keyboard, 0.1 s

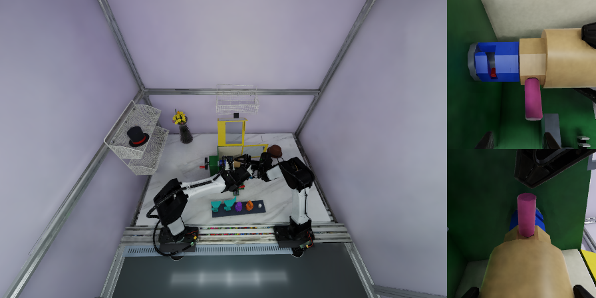R 85 771 502, -99 4 15, -1 -98 17, 65. L 27 750 423, -11 67 74, 99 9 7, 37. Camera 892, 1 78 62, 100 -1 0

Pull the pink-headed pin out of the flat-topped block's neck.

R> x13 L> a1 f5 w6 i1 x1
